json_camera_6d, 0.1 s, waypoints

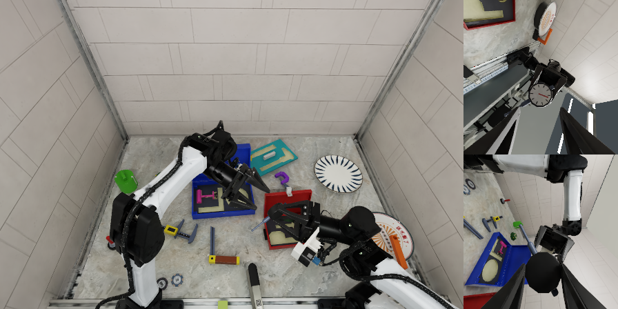R 132 161 665, -96 -24 13, 9 -74 -67, 50. L 75 119 682, 83 55 -3, 50 -78 -37, 60. Camera 886, 1 -65 -76
{"right": {"position": [0.132, 0.161, 0.665], "rotation": [-0.259, 0.629, -0.733, 0.095, -0.739, -0.667], "gripper": 0.050}, "left": {"position": [0.075, 0.119, 0.682], "rotation": [0.226, -0.293, 0.929, 0.503, -0.781, -0.369], "gripper": 0.060}}

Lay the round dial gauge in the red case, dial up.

{"right": {"position": [0.132, 0.161, 0.665], "rotation": [-0.261, 0.620, -0.739, 0.096, -0.746, -0.659], "gripper": 0.043}, "left": {"position": [0.087, 0.120, 0.682], "rotation": [0.211, -0.300, 0.930, 0.507, -0.780, -0.367], "gripper": 0.079}}
